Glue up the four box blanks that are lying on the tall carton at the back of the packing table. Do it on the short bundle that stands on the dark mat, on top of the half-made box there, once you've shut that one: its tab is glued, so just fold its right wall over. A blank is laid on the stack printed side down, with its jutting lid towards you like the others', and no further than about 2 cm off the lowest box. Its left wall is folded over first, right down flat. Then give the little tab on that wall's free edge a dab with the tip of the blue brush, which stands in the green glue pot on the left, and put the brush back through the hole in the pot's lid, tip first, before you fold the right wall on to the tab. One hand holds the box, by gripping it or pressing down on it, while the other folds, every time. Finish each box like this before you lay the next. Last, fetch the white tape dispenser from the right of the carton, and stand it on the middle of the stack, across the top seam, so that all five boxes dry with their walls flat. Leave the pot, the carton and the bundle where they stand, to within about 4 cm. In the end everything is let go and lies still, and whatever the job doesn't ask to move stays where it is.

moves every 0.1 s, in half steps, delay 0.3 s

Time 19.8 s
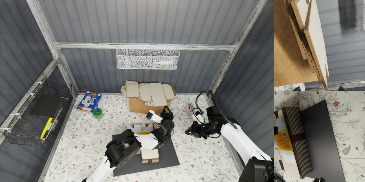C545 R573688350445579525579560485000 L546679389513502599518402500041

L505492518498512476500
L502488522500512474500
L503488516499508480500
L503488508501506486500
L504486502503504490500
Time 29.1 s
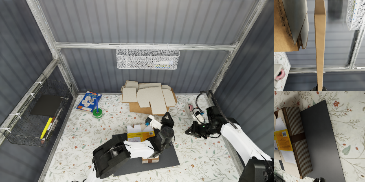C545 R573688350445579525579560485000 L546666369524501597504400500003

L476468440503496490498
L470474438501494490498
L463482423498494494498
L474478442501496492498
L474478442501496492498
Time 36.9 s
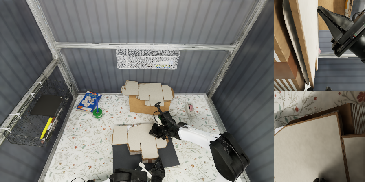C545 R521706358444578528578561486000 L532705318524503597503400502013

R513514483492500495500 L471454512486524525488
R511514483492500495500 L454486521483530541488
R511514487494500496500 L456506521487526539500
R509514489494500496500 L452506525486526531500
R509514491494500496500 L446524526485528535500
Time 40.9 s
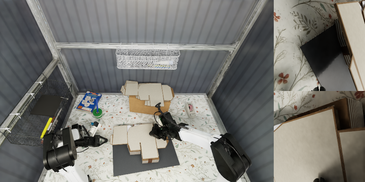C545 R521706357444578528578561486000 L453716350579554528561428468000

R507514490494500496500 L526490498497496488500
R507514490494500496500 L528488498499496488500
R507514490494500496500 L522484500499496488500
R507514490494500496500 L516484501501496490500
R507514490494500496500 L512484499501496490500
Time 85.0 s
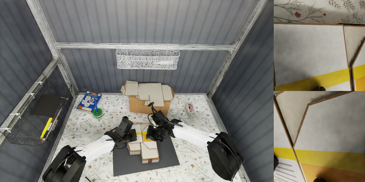C545 R516706350451586514584551481000 L496705354538580547591458499000

R518514501503508492500 L489520481489502507500
R518516499503508492500 L489520481489502507500
R518514499503508492500 L489520481489502507500
R518514499503508492500 L489520481489502507500
R520516499501508492500 L489520481489502507500
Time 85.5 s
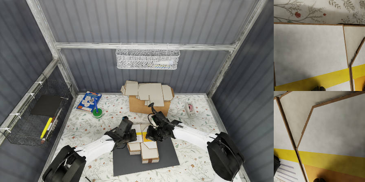C545 R515706351448584516582554483000 L496705354538580547591458499000

R520514499501506490500 L489520481489502507500
R520514499501506490500 L489520481489502507500
R518514499499506490500 L489520481489502507500
R518514499499504492500 L489520481489502507500
R518514499499504492500 L489520481489502507500
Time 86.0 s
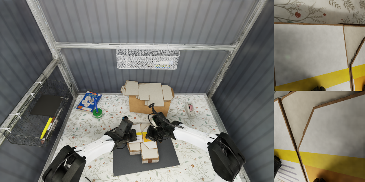C545 R515706351448583518582555483000 L496705354538580547591458499000

R518514499499504492500 L489520481489502507500
R514472503499504492500 L493484485498492496500
R512430507500504494500 L495446488507484486500
R525398508 L500412494518478477500
R529368510508502507500 L511380515528472468500
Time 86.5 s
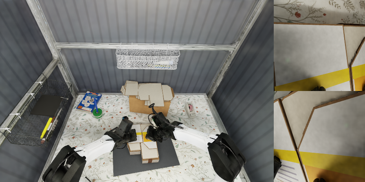C545 R515706351448584519582555482000 L495705354538580547590457499000

R548382507511500513500 L531376542537470465500
R570414507511498513500 L544388555539470465500
R576448504507496511500 L552402562537472467500
R575472495505492510500 L563400571541470465500
R569472491505488512500 L573396577543470463500
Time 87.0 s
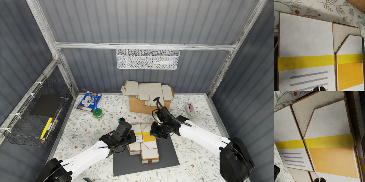C545 R525692352454586522583551478000 L496696349540574554585448508000

R563464495509488517500 L576390580545470461500
R562456499511488517500 L580384582547470457500
R562458497513486519500 L580384584547468455500
R560460496513486517500 L578386580545470455500
R563464495513486517500 L578390580545470455540
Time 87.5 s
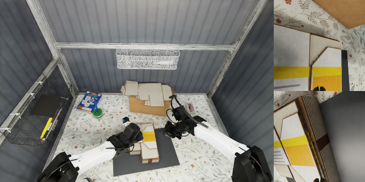C545 R544692351455587522583549475000 L507692355539563567579439511000

R560462496513486517500 L579390578546468453540
R558462496513486517500 L577394574546470453540
R561462494513484517500 L577398572546470453522
R563464493515484517500 L575402570546470451514
R559464492515484515500 L573404568544470451500
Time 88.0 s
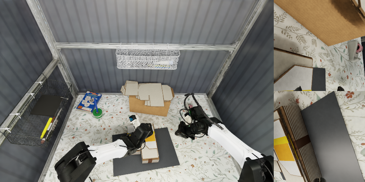C545 R562691350453585524582552474000 L520689363537548579569428511047

R530464496515484515500 L575408568544470451500
R500464498515484515500 L571410565544470451500
R484462503515486513500 L566412559542470451500
R481462507515488513500 L543414543535476458500
R481464509513490513500 L533416537531480462500
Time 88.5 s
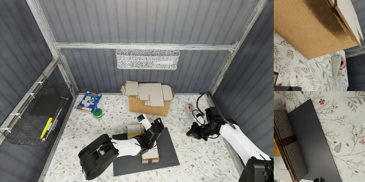C545 R575691348451584523581554476000 L535688373532530590557418507060

R483462511513492513500 L530416534529482464500
R483464511513494511500 L532424534529482466500
R487468513511496509500 L530434528524484468500
R493478510508498507500 L524440522522486472500
R495490508 L521438520522488474500
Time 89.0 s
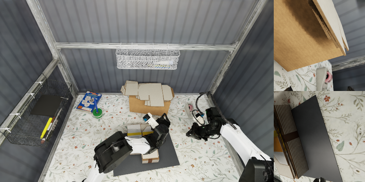C545 R574689348448582523580557481000 L542686378526516595547412502060

L521436520522488474500
R502502502 L521438520520490473500
R504504502 L521442518520490475500
R504504502 L515442515518492479500
R504504502 L511444511515492481500
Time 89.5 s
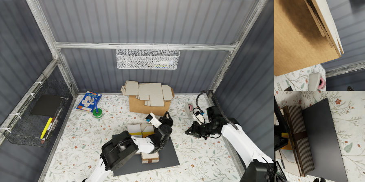C545 R572686349445579525578560484000 L546686381522510597542409500060

R502504502 L507444509515494483500
R502504502 L507444509515494483500
R502504502 L507446509515494483500
R502504500 L507448509513496483500
R502504500 L506454506513496485500
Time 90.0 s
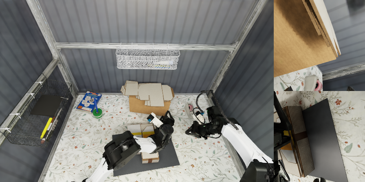C545 R572686349445579526578560484000 L547685381521508597540408499060

R502504500 L502468504509498489500
R502504500 L500482502507498492500
R502504500 L500494500
hold
hold
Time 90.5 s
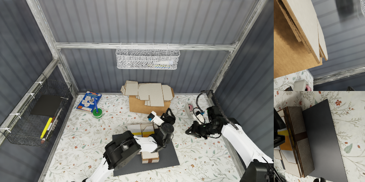C545 R572686349445579526578560484000 L548679383519501598534406494060

hold
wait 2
L497502516495506490494
L494502530492512475494
L496502528492510477500
L492502533492512473500
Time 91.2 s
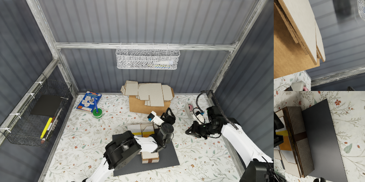C545 R572686349445579526578560484000 L548678383519500598532406494058

L494502532492512473500
L498500530492514471500
L498502524491512479500
L501502520493510481500
L501502520493510481500
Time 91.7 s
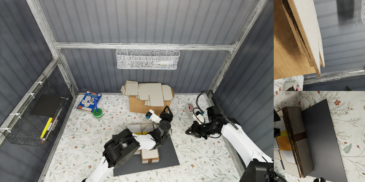C545 R573686349445579526579560484000 L547679388524500597518402496055

L500502522493510481500
L496504524493510481500
L496506526493510481500
L497506518493508485500
L501504512495508490500
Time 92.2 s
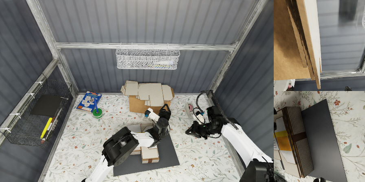C545 R573686349445579526579560483000 L546678391528500596507400498055

L502502506497506492500
L500502506496504494500
L497502508
L497502508
L498502506
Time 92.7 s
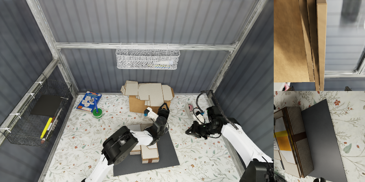C545 R573686349445579526579560483000 L546679392530500595501400500055

L498502504
hold
hold
hold
hold
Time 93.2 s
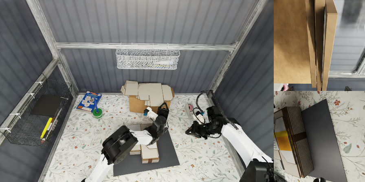C545 R573686349445579526579560483000 L546679393531501595499400501055

hold
L498496502500500500481
L494492502500500500481
L494492502500500500460
L496492500502500500464
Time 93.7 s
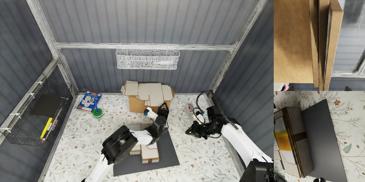C545 R573686349445579526579560483000 L546679393531501595500400501046

L496490498502500498481
L496502498
L496502496
L496502496
L496502498
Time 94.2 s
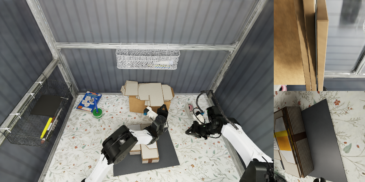C545 R573686349445580526579560483000 L546678394531500595499400500003

L496502498
L496502498
L496502498
hold
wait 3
L502472494
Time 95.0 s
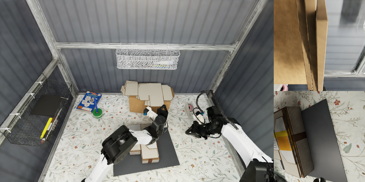C545 R573686349445580526579560483000 L546678393532500595500400500003

L505444488504498500499
L506420476506498498499
L506400466510498497499
L500408440510498495499
L494426419510498497498
L487450407508496499498
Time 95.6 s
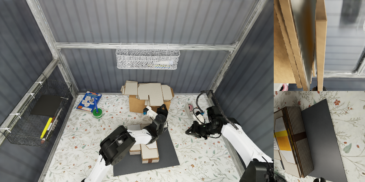C545 R573686349445580526579560483000 L545674392531502595501400502003

L489460433508494499498
L485460437508492497498
L481456432510492495498
L474454418510492495498
L483448435511492491498
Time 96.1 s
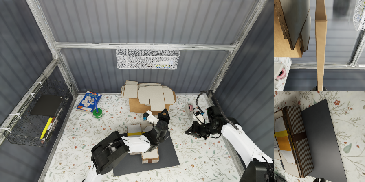C545 R573686349445580526579560483000 L545670376532504595503400503003

L485446435511492489498
L481452432511492491498
L474462420509490493498
L483460437509492493498
L483458437509492491498
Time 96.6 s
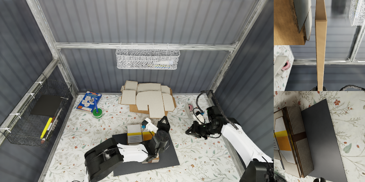C545 R573686349445580526579560483000 L541669362531504595504400503003

L477462432507490490498
L472468420505490492498
L481464434505492492498
L480478438505490492498
L476496438502490494498
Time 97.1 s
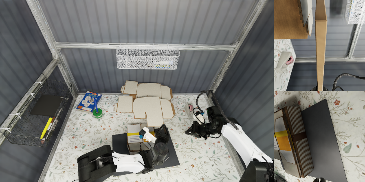C545 R573686349445580526579560483000 L537668347530504595504400502003

L473512428502488496498
L482498443502492494498
L485508459503490490498
L484528471503490490498
L484552469501490492498
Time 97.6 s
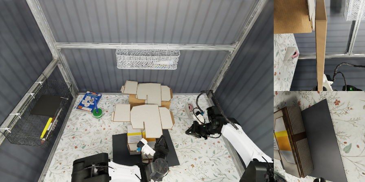C545 R573686349445580526579560483000 L535671332529504596506400502003

L494548471500492494498
L498554476500492494498
L497556480501492492498
L498574476500492494498
L497558480500494494498
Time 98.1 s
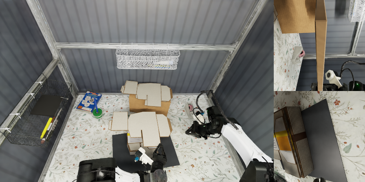C545 R573686349445580526579560483000 L532680328525504597505400503003

L499548484501494492498
L499542490501494490498
L501550490503496492498
L501554492
R469504506 L501544492
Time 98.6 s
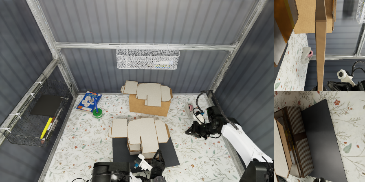C545 R573686349445580526579560483000 L531692325523505597504400504003

R441506514 L500532494502498496498
R418510520 L502528494
R439510518 L502520494
R442512522502506498500 L502514494
R436512525502506498500 L504504494
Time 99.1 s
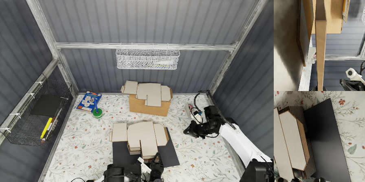C545 R565686350444579524579560485000 L531702325523504597503400504003

R418514528 L504500494
R438512524 L504502494
R442504530504508500500 L504502494
R435498533508508501500 L504500496
R415500538508506501500
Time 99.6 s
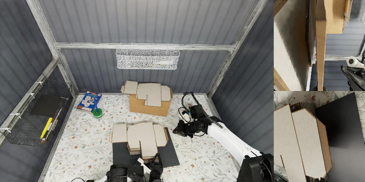C545 R552690352445580521579559484000 L531703325523504597502400504003

R434500529506504500500
R438500532506506500500
R434498531508506499500
R419500534508504499500
R432500525508504501500
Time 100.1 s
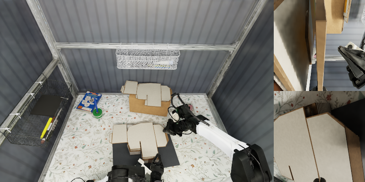C545 R540692355445581522579559483000 L531703324522503597502400503003

R446500526506506500500
R456498523506506500500
R452496525506504500500
R455498519506502500500
R463498515506502500500
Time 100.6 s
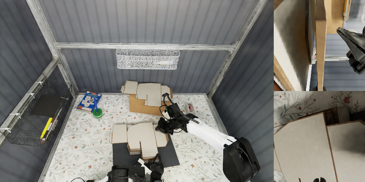C545 R528693359446581523579558482000 L531703324522503597502400503003

R469498514506502500500
R471498514506502500500
R471496514506502500500
R471496512506502500500
R471496512506502500500
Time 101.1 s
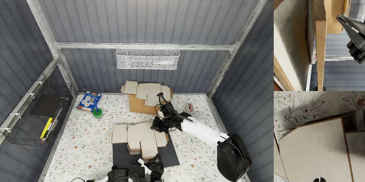C545 R522694361446581523579558482000 L531703324522503597502400503003

R477498510506500500500
R483498509506500500500
R487498507506500500500
R489496507506500500500
R489496507508500501500
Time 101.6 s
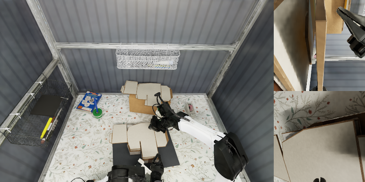C545 R519694361446581524579558482000 L531703324522503597502400503003

R489496507506500500500
R490496505
R494498504
R496498504
hold
hold
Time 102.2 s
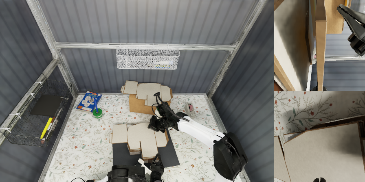C545 R518693362446580525579558483000 L531703324522503597503400503003

hold
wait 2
R509528487
R518554473
R520554471
R520542473 L500500500500500498514
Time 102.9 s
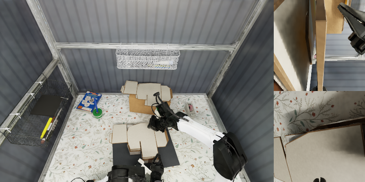C545 R518693363446580526579559484000 L531703324522503597502400503003

R511516489508498505500 L500500500500500498510
R513520489508498505500 L500500500500500500507
R517526483506498504500
R517520483
R517520483
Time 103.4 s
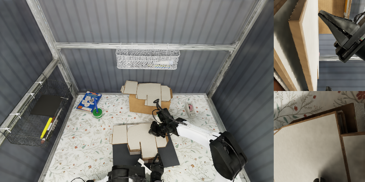C545 R520704358446581525580558483000 L531704324522503597503400503013

R517520481496498496500 L497498486
R520520479494498494500 L494498471
R520520479494500494500 L489494459
R521520482494500494500 L483492455
R519518481494500494500 L476460470495506508500
